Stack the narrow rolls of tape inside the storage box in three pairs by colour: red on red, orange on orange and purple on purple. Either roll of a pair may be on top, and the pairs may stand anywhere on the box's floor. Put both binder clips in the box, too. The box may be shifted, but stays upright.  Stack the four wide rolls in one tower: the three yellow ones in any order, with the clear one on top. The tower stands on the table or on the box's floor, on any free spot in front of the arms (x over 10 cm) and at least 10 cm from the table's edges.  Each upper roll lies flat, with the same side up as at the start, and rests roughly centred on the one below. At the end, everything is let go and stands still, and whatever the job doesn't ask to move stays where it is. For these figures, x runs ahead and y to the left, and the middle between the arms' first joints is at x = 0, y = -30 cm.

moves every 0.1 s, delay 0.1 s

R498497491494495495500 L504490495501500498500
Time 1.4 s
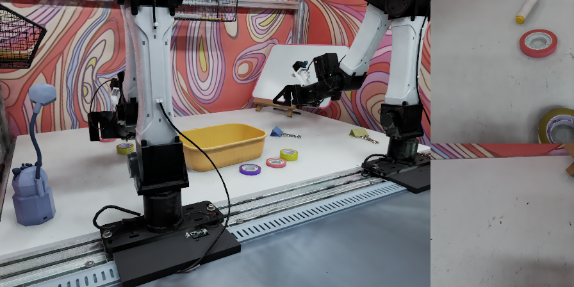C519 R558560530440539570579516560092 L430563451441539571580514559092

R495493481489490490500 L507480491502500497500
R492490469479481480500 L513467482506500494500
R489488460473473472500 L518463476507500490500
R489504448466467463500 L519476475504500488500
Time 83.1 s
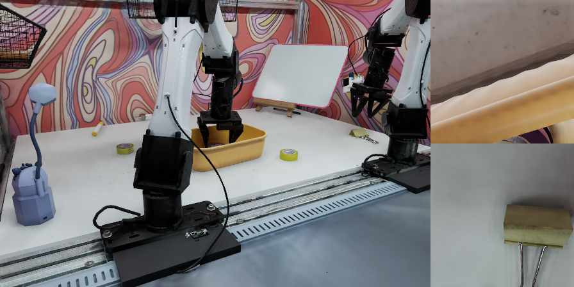C519 R614565497486599506593512534057 L501579463493598517598503521063

L500497501
L500497501
L500497500
L500483501500499500500
L501470501
L500451502500502500500
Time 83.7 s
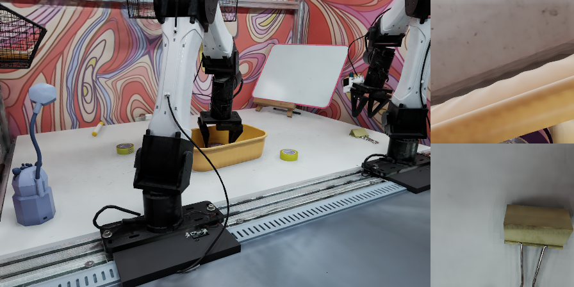C519 R614565497486599506593512534057 L501578463493598516598503520061

L499438502502506500500
L491442500502514500500
L483452497501520500500
L467469497500528500500
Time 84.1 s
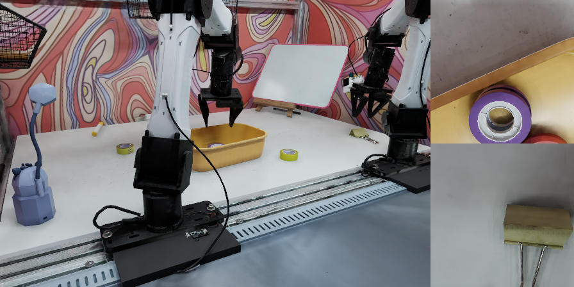C519 R614565497486599506593512534057 L500561466495597522599502513061

L457480500501536499500
L446490505503547497519
L440499507505556496519
L445507509505556495511
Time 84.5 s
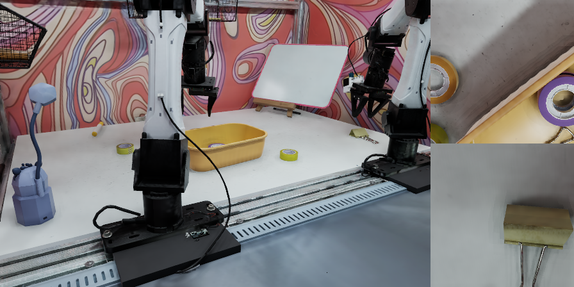C519 R614565497486599506593512534057 L482555466501597523599502484075

L453511510506554494500
L472512511505544494500
L484509511504535494500
L499503507503523495500
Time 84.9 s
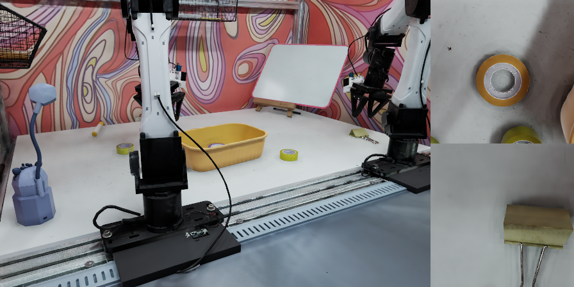C519 R614565497486599506593512534057 L462558468514596523584501446080

L505499505502514495500
L508499503501508495500
L508500503500505495500
L507500504500503495500
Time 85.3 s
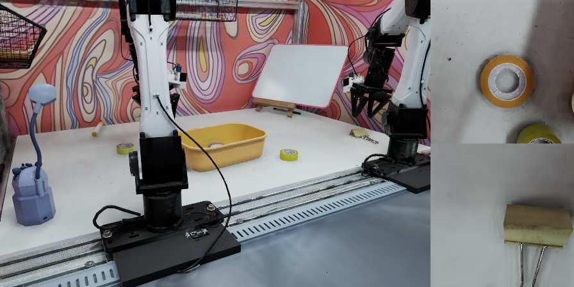C519 R614565497486599506593512534057 L462559468518596523575502434080

L507500504500502495500
L505501503500501496500
L504502501499501497500
L502501500
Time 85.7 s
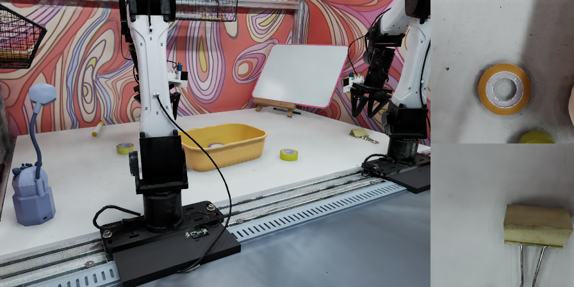C519 R614565497486599506593512534057 L463558469521595523574500432080

hold
hold
hold
hold
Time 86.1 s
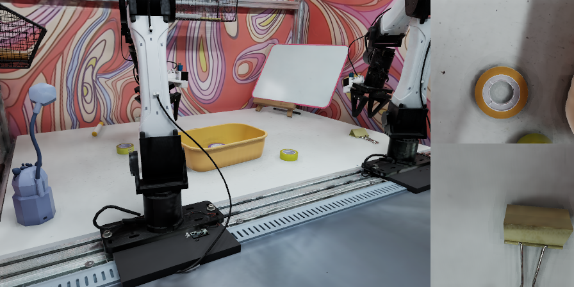C519 R614565497486599506593512534057 L463559470523595522573499432080

hold
L502507505501500500487
L505514509501500500487
L508527510500500499493
L510538511499499498500
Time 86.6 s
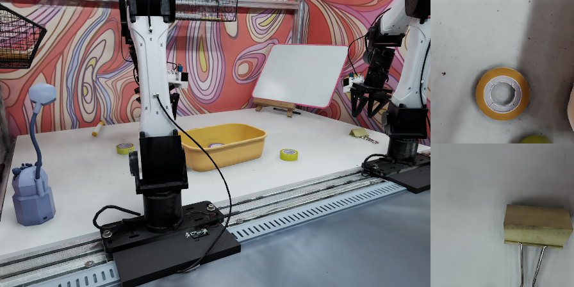C519 R614565497486599506593512534057 L463560470523595522573499432068

L511543509
L510542508
L507534505
L504528503
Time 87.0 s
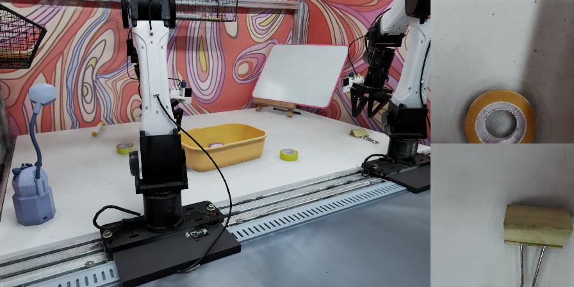C519 R614565497486599506593512534057 L466572472524595520573496431068

L502521500
L500517498
L500512498
L501509498
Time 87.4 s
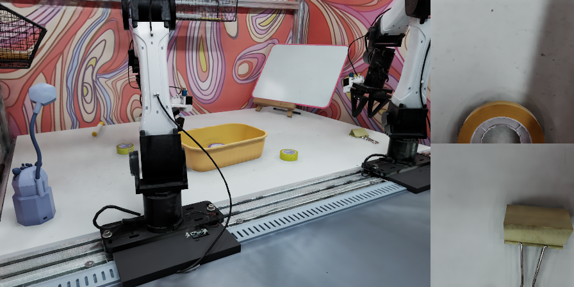C519 R614565497486599506593512534057 L466577472524595521573497432068

L502507499
L503507498
L503507497
L503507496
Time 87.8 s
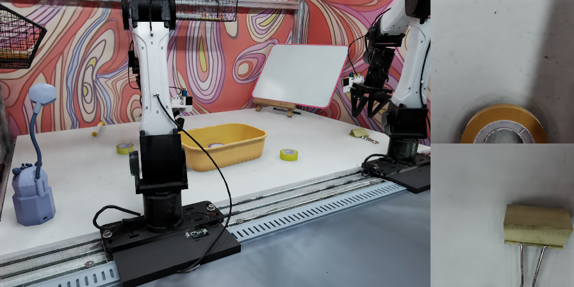C519 R614565497486599506593512534057 L466577473524595522573498432068

L502506497
L501503498
hold
hold
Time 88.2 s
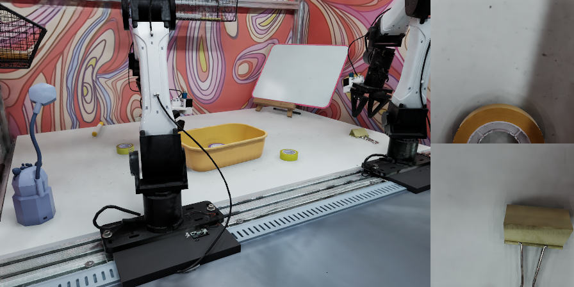C519 R614565497486599506593512534057 L466579472524595522574497432068

hold
hold
L499503501500500501500
L499505503501500503500
L499509502501500503500
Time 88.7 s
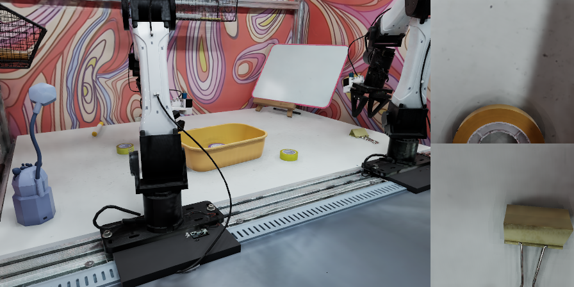C519 R614565497486599506593512534057 L466579472524595522574497433068

L499512500501499503500
L499514496500500503500
L499514494499500503500
L498511494498500502478
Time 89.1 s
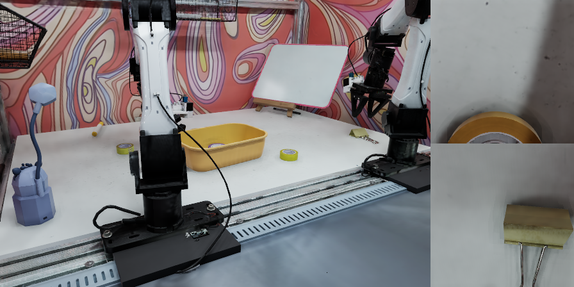C519 R614565497486599506593512534057 L467581472524594524574498433068

L498511492497500502478
L499510491496500502488
L499509490496500502493
L499509490496500502493
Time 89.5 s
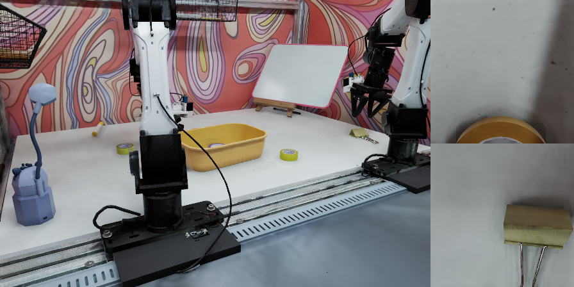C519 R614565497486599506593512534057 L467582473523594526574500433053

L499509490496500502493
L498489495496500501490
L497469499497500501490
L497447500
L497431502
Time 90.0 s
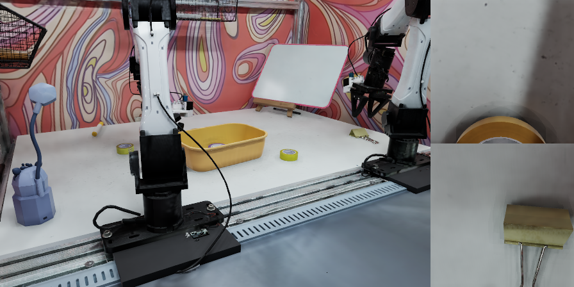C519 R614565497486599506593512534057 L467579472524594523574497433053

L501424496499500502490
L506422491497499503490
L519439485495499503490
L531458480492499504490
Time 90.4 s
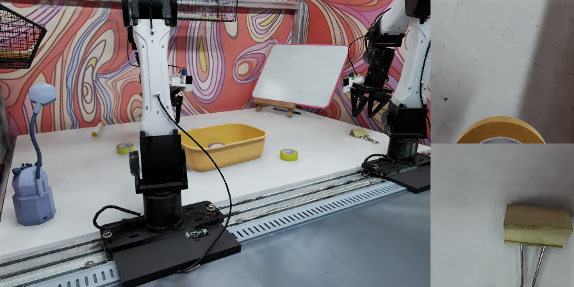C519 R614565497486599506593512534057 L467560475523594524574498433053

L548476474489497505490
L557482473488496506490
L563490475490494507490
L565497477491492508490
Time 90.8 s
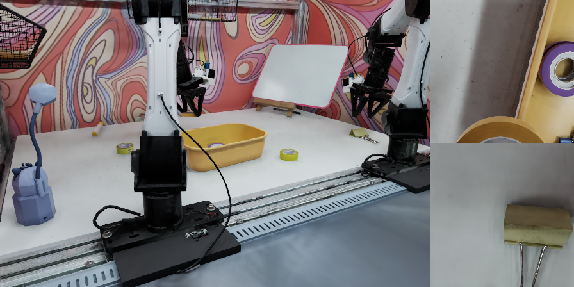C519 R614565497486599506593512534057 L485556469522597512573492432053

L558501479492491508490
L551505480492490507490
L534506485494491506490
L522507490495492506490
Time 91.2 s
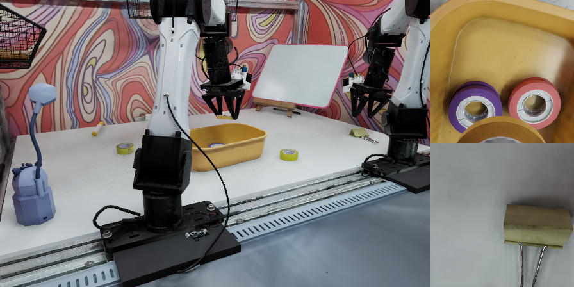C519 R614565497486599506593512534057 L509557463518598504574489434053

L506503496497493505490
L499499499499495504490
L495496501500497504490
L495495501501498504490
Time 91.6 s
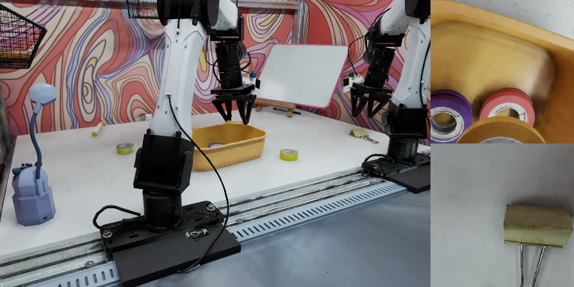C519 R614565497486599506593512534057 L514560461516599501578488439053

L494495502501499504490
L494495502501499503490
L495495502
L498496502
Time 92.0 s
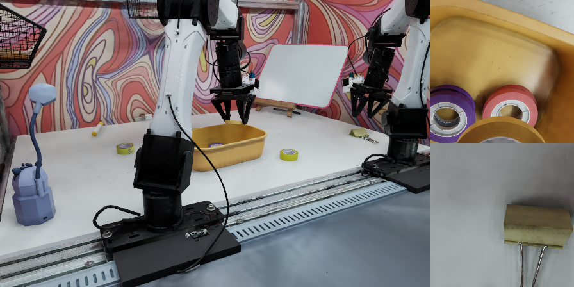C519 R614565497486599506593512534057 L513559461514599501579489440053

L499497501
L499498500
hold
hold
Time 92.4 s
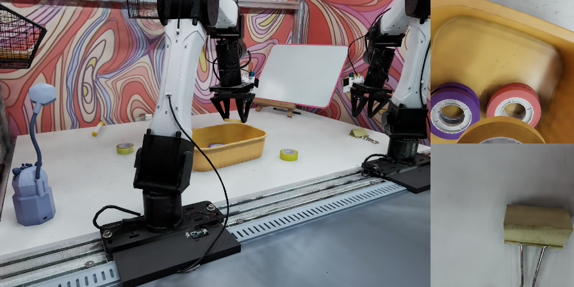C519 R614565497486599506593512534057 L512559461513599502579491440053

hold
L507506512506501497490
L513512525512501494490
L515525530516501492490
L515536531517500491490
L513540524515500491490
L512537521515501492490
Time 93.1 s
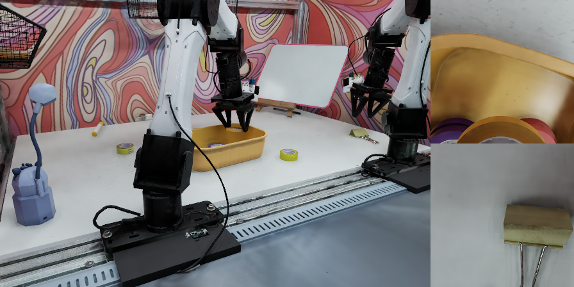C519 R614565497486599506593512534057 L514568466516598511579494439053

L510530517513501493490
L508524513511501494490
L505516511509500496490
L502512508507500497490
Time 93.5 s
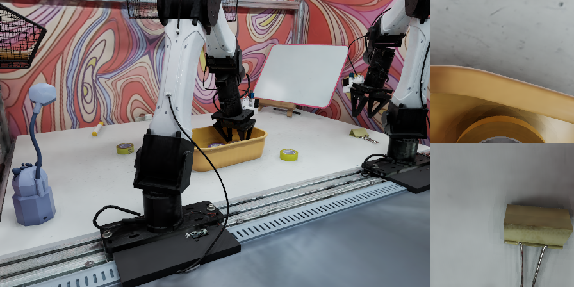C519 R614565497486599506593512534057 L515577468520596519579496438053

L500510503504500499490
L500506503
L501502504503500499490
L501502503
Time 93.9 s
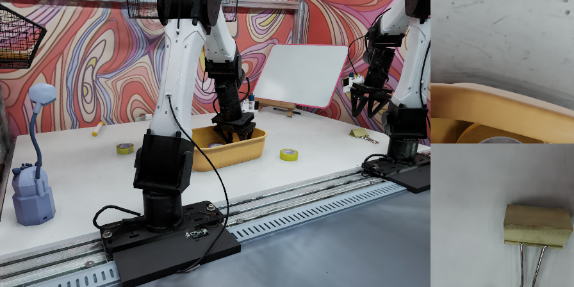C519 R614565497486599506593512534057 L515579469521595522579497438053

L501503502
L501503502
L501503501
L500502501
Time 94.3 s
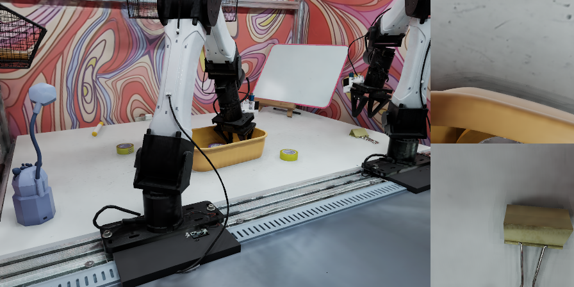C519 R614565497486599506593512534057 L516580469521595523579498438053

hold
hold
hold
hold
